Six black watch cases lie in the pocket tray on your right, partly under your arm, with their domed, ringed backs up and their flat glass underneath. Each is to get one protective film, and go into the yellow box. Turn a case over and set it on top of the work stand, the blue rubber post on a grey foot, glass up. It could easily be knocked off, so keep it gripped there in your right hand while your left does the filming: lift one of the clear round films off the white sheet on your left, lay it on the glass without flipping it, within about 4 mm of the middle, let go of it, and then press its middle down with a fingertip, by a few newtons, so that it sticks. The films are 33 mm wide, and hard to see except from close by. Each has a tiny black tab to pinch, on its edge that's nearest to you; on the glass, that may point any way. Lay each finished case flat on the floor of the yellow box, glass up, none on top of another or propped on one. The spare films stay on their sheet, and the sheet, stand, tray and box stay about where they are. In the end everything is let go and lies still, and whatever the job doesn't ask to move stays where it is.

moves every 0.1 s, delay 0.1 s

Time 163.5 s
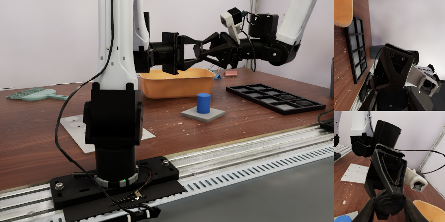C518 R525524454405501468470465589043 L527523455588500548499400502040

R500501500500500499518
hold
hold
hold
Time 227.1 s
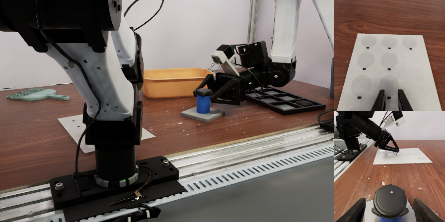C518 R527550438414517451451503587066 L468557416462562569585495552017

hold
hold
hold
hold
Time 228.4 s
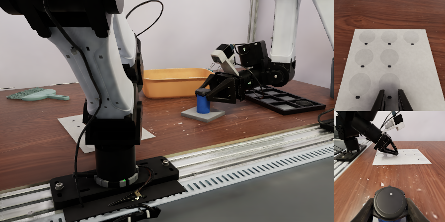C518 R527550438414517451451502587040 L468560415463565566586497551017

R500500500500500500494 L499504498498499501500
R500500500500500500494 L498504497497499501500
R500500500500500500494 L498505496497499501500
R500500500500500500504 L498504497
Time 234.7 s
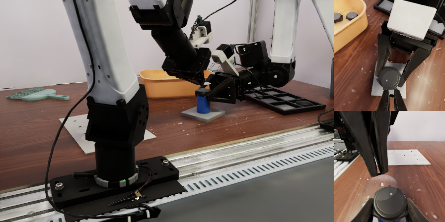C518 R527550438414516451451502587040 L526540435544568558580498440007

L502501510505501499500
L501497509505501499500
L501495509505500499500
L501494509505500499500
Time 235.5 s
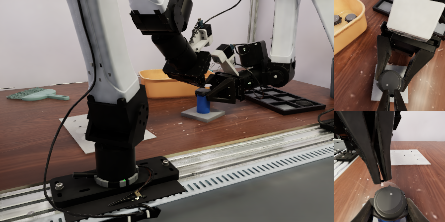C518 R527550438414516451451502587040 L526541437546567559579500439007

L500498503
hold
hold
hold
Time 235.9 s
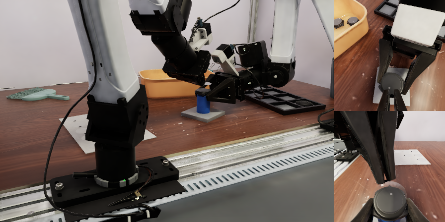C518 R527550438414516451451502587040 L526541438546565560579500439007

L500503499499500501500
L500506499498500501500
L500507499
L500508499497500501500
L500508499497500501500
L500506499
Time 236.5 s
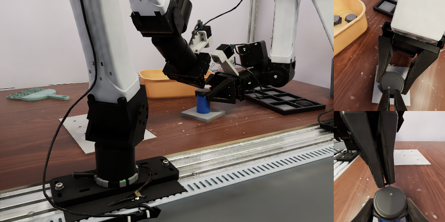C518 R527550438414516451451502587040 L526543437545567559579500439007

L500504499
hold
hold
hold
L500501500500500500514
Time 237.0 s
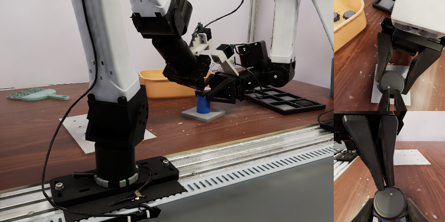C518 R527550438414516451451502587040 L526544437545568558579499439007

L500501500500500500511
L500501500500500500507
hold
hold
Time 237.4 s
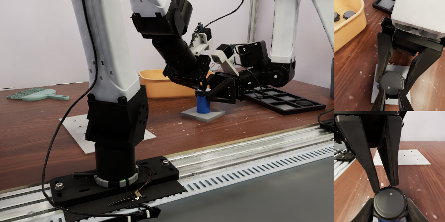C518 R527550438414516451451502587040 L526544437545568558579499439018

hold
L500498499
L500496500501500500500
L500494500
L500492500502500499500
L500493500
L500493500
L500493500
L500493500
L500493500
L500494500
L500497500
hold
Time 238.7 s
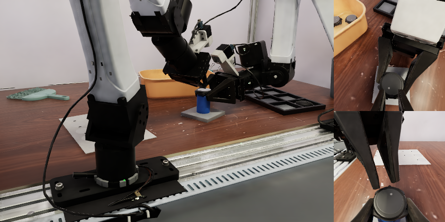C518 R527550438414516451451502587040 L526542438546566559579500439018

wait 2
L504493505504499498500
L509485510508499496500
L514478516512500494494
L516473520514499492494
L513485516509499494491
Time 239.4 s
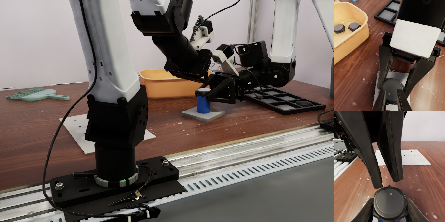C518 R527550438414516451451502587040 L528539440548561563579501439014

L508498511504499497493
L505510507499498500495
L503515504497499501500
L503516503496499501500
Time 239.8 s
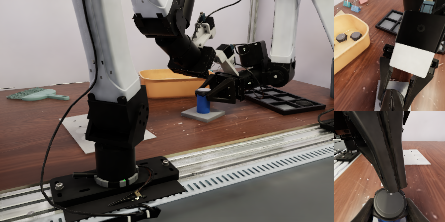C518 R527550438414516451451502587040 L530538442549558565579502439000

L502516503496499501500
L502512503497499501500
L502507503
L503503503
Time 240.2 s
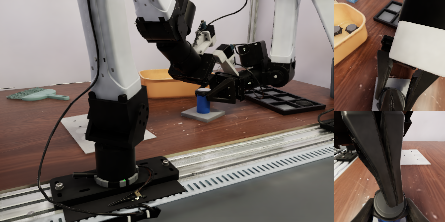C518 R527550438414516451451502587040 L530543442548561563579501439000

L503501503
L503501503
L503501503
L502501503
L501503501499499500500
L500504499498499501500
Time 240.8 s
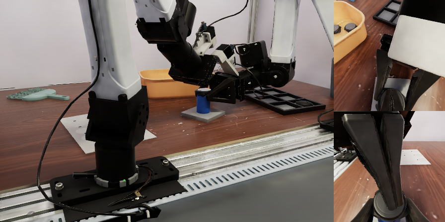C518 R527550438414516451451502587040 L530543442548562562579500439000

L499505498497499501500
L498507496496499502500
L497509495495499502500
L497510493495500503500
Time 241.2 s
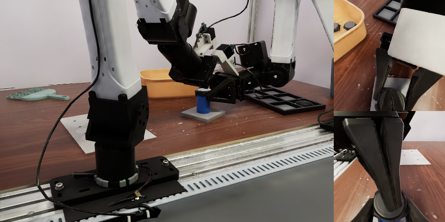C518 R527550438414516451451502587040 L530544442548562562579500439000

L497508494495500502500
L497508494495500502500
L497508494496500502500
L497508495496500502500
L497508495496500502500
L497508495496500502500
L497508495496500502500
L497508495496500502500
L498508495496500502500
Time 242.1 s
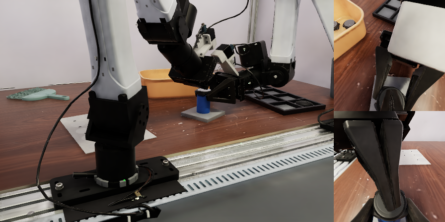C518 R527550438414516451451502587040 L530544442547563561579499439000

L498507495496500502500
L498507495497500502500
L498507496497500502500
L498506496
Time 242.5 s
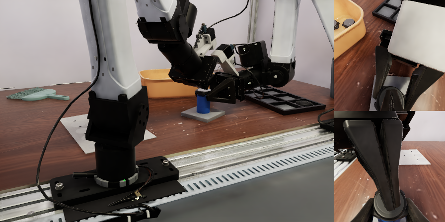C518 R527550438414516451451502587040 L530544442547564561579499439000

L498506496
L498506496
L499506496
L499506496
L499505496
L499505496
R500501500500500500504 L501499501501500499500
L503492506505500498500
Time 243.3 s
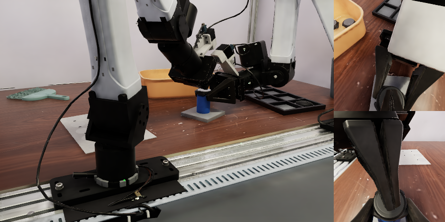C518 R527550438414516451451502587040 L530544442547564561579499439000

L505485510508500496500
L507479515512500495500
R500501500500500500527 L507480514511500495500
R500501500500500500527 L507481513511500495500
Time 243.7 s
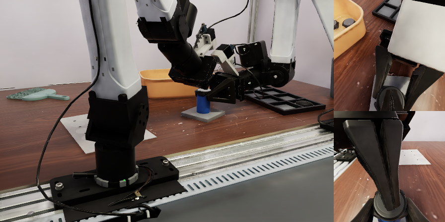C518 R527550438414517451451502587044 L530544442547564561579499439000

R500498500501500501518 L506481513511500495500
R498490501503500504500 L506481513510500495500
R498489501504500505500 L506481512510500495500
R498489501504499505500 L506481512510500495500
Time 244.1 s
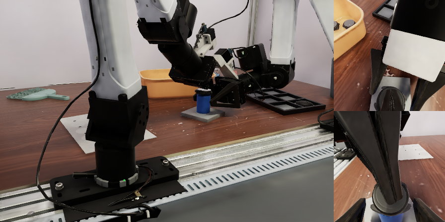C518 R527553438415519451452507587066 L530544442547563561579499439000

R511487507504499505500 L505481512510500496540
R523485514503499505500 L505481512509500496540
R535487519502501502500 L505482511508500496540
R541491518499501498500 L505482510508500496525
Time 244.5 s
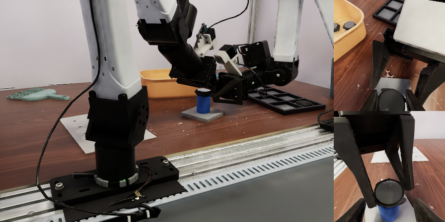C518 R531550442413517454453503588066 L531544442548562562579500439043

R537496510498499496500 L504484509507500497516
R534500503495503491500 L502487507503496498500
R534506498491507486500 L501491503498493499500
R536508496489512481500 L500492502493489500500
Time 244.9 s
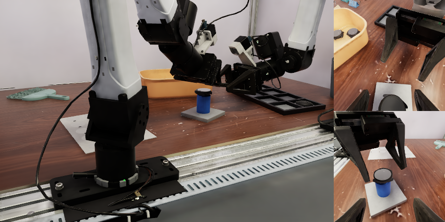C518 R541546448411520460459502591066 L531542444548559565580501440063

R535509500488515479500 L498492501490487500500
R534512502487518477500 L496492501488485500500
R536517501485519475500 L494496499486484501500
R537519500484519474500 L493499497485483501500
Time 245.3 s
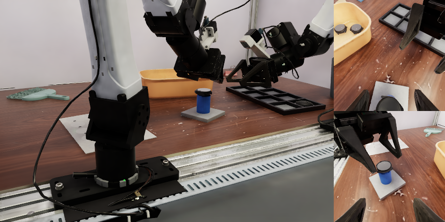C518 R550543450409531473475511596066 L532540445542563565586496449063

R538518499484519474500 L493501496484483502500
R538517499484519475500 L492504495483483502500
R537513500485519475500 L491506494482483503500
R536510501486519476494 L491506493483483503500
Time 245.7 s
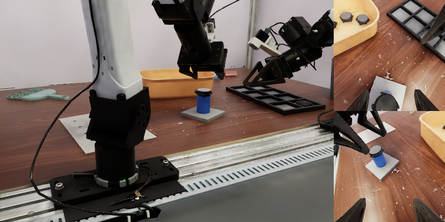C518 R561545451413548488499523597066 L532539445533571562592491462063

R536507501487519477494 L491505492483483503500
R538507500486520477488 L491505492483483503500
R538506500486521477488 L491504492483483503500
R538505500486521477489 L491504491483483503500
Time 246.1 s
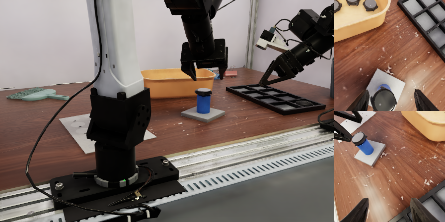C518 R570546454423564500523527593055 L532539444524580556597487477063

R538504500486521478495 L490504490483483503500
R538504500487521478500 L490504489483483504500
R538503499487521479500 L490504489483483504500
R538502499488521479500 L490503489483483504500
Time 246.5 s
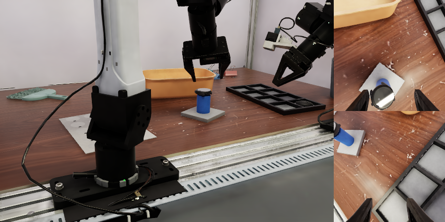C518 R581546456438578508547528584047 L531539444516587548599486493063

R538500500489521479500 L489503488482483504500
R538499500489521479500 L489503488482483504500
R538499500489521479500 L489503487482483505500
R537501500489522479500 L489503486483484505500
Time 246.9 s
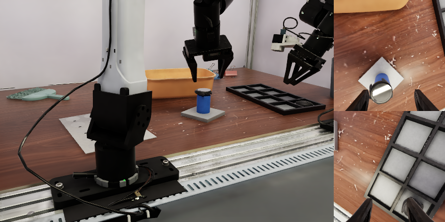C518 R591546457457589513567522570047 L531539444509592537599487509063

R535504500489522479500 L489502485483485504500
R527513498490522479500 L488505485486489504500
R520518498491522480500 L490508486488493504500
R512515498493517485500 L491508487491496504500
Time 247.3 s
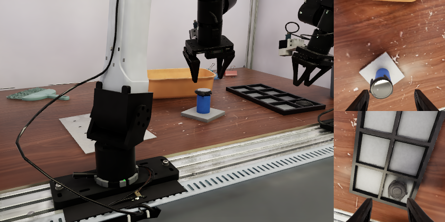C518 R599548458478597511583513554047 L531540443504596529597490522063

R510516499495516487500 L492509490492497504500
R508516500496515489500 L493509492493498504500
R506514499497512491500 L493508492493498504500
R505509500498509494500 L493509492493498504500
